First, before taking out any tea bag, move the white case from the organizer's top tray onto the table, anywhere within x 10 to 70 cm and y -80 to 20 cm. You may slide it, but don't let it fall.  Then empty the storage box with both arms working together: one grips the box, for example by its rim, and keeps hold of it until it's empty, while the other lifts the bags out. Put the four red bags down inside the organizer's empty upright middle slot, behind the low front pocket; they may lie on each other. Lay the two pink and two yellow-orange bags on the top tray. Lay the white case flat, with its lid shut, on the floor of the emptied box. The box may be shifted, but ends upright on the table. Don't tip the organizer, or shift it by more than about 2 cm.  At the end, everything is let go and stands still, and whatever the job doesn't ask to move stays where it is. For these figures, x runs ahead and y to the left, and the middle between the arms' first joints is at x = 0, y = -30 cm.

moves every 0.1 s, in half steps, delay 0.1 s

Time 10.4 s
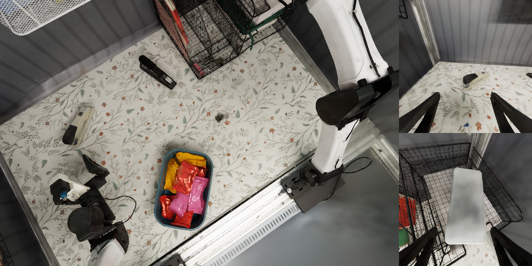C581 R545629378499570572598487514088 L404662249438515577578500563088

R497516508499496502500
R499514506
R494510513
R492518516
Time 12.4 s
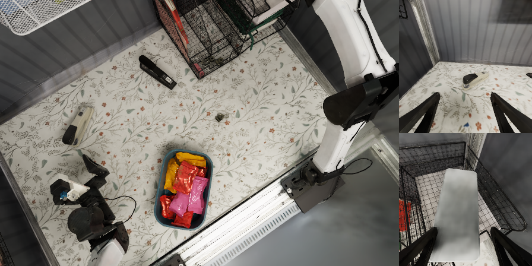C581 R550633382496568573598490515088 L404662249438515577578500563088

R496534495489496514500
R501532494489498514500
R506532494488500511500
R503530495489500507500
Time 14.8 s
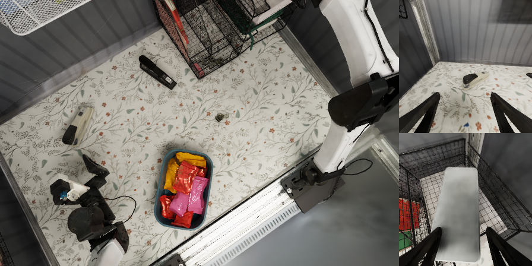C581 R551634382489570570599500515074 L404662249438515577578500563088

R486506482489498479507
R478504486490496478500
R462498493494492482509
R449496499499490487507
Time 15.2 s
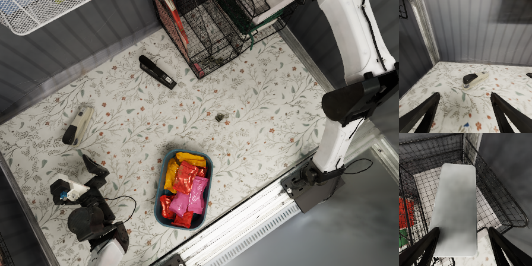C581 R551634381496573568599492514083 L404662249438515577578500563088

R456500498501492491500
R469502497500494496500
R483502497
R488500497
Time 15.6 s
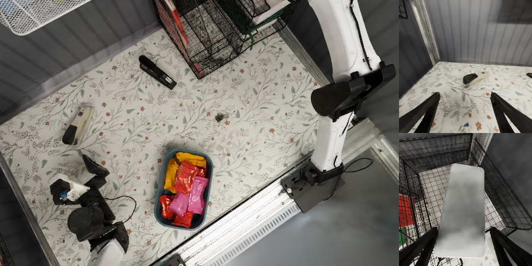C581 R547633381497574568598489517087 L404662249438515577578500563088

R487500499
R487500499
R487500499
R488502497
R489502498
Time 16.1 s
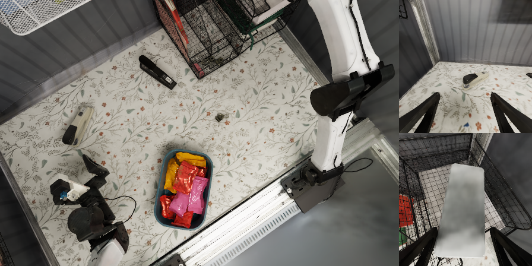C581 R546635380497575566597488519087 L404662249438515577578500563088

R499488506506500501500
R501480510507502507500
R501480510507502507500
R502480508507502507500
R499480509507502507500
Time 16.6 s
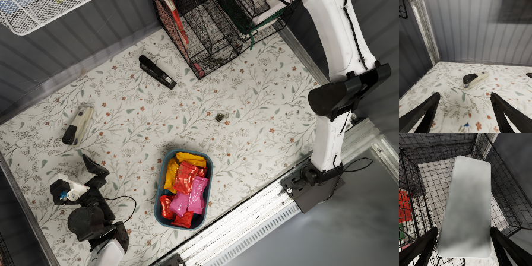C581 R545636380498576565597486520087 L404662249438515577578500563088

R499482506507502507500
R498482503506502506500
R499484502
R501484498
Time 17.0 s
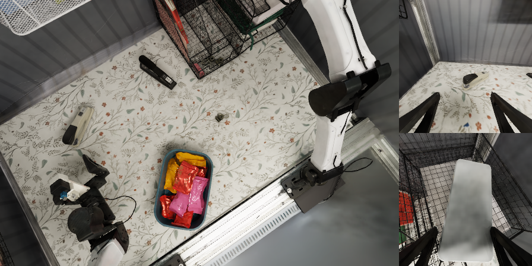C581 R544636381497574567597487519087 L404662249438515577578500563088

R501484498
R501486498
R501486498
R501486498
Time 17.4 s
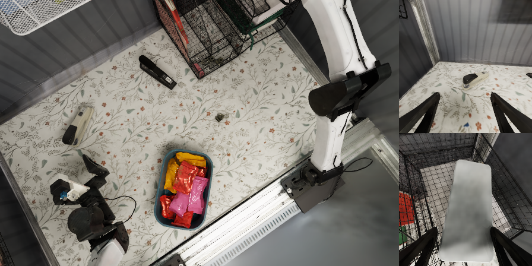C581 R544636381496574567598488519087 L404662249438515577578500563088

R503486499
R504486498
R504488498
R504488498
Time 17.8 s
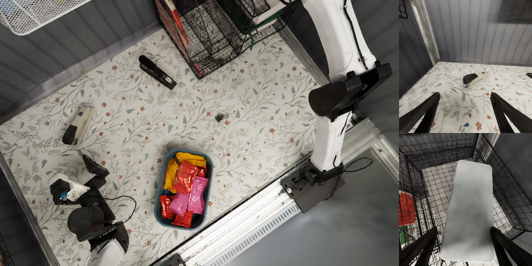C581 R544636381495575566597489520087 L404662249438515577578500563088

R504488500
R504494500
R503498502
R503498502
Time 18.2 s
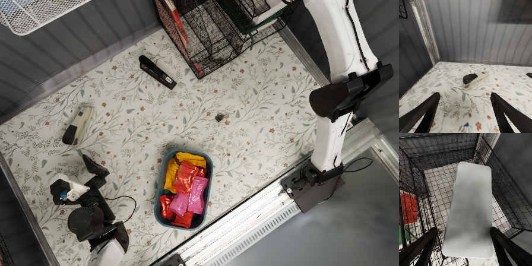C581 R544634380495574567598489519087 L404662249438515577578500563088

R503498502
R508498510503502495500
R511496516507502493500
R511496516507502493500
R513500517506500494500
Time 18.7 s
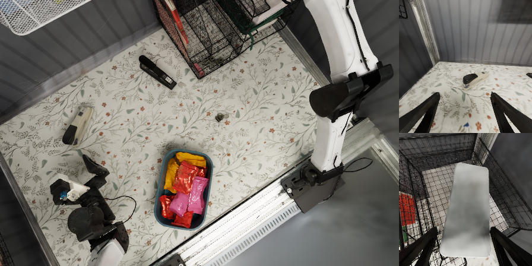C581 R545634381497573568598487518087 L404662249438515577578500563088

R515500521507498497500
R520502517
R523504512503500499500
R522504507
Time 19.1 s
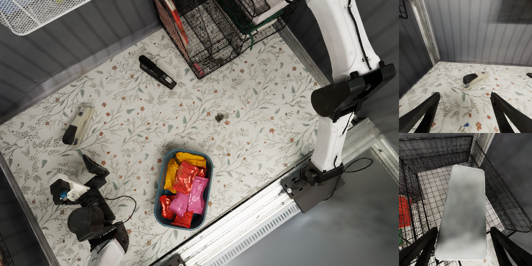C581 R548634382498572569597486517087 L404662249438515577578500563088

R513504506
R506506506
R499508509
R497510512503498499500
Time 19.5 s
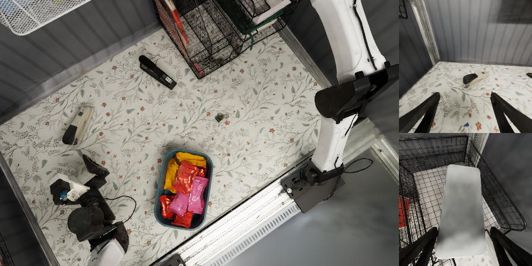C581 R550633382499572570598486516087 L404662249438515577578500563088

R495516511502496504500
R491522511502496508500
R492524505499498513500
R496526502497500517500
R497514505498500518500
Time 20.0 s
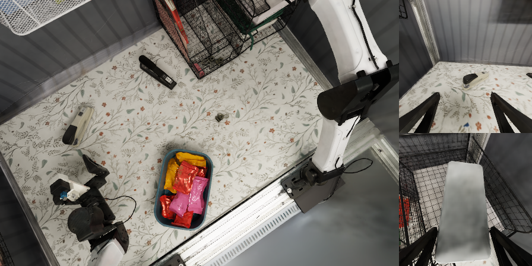C581 R549636382497572569598488517087 L404662249438515577578500563088

R502510504498502518500
R505512503497502517500
R505512503496502514500
R501514503496500510500
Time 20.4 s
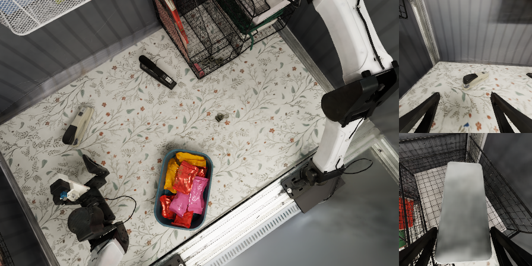C581 R550636382493572569599495516087 L404662249438515577578500563088

R498512503496500507485
R494512501497498505485
R496512502498500503487
R496512502498500503487
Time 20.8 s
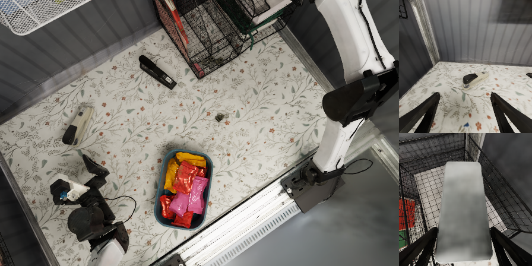C581 R551636383492572569599496515086 L404662249438515577578500563088

R496512502498500503487
R496512502
R496512502
R496510502
R497512501
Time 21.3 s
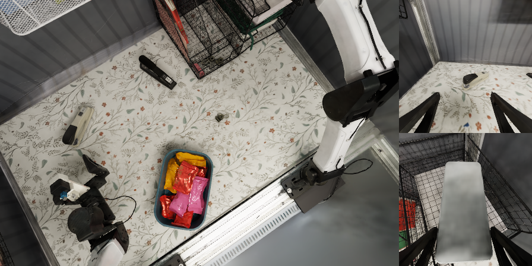C581 R551636383492572569599497515086 L404662249438515577578500563088

R497512501
R497512501
R497512498
R497512498
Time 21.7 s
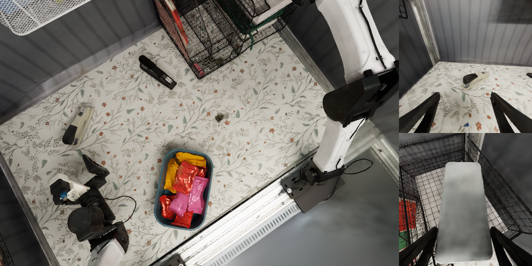C581 R551636383491571569599498515086 L404662249438515577578500563088

R498510499
R498510499
R497510498
R497510498
R498510499
R498510499
R498510499
R498510499
R498510499
R498510499
R498510499
R498510499
R501508498
R503502499
R503494499
R503490499
R505492496498500499514
R506492494
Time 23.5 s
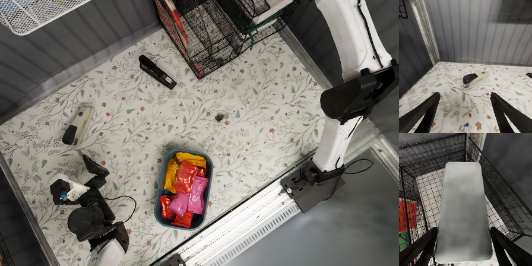C581 R550636384491572569599498515086 L404662249438515577578500563088

R507492493
R508488495
R508488495
R508488495
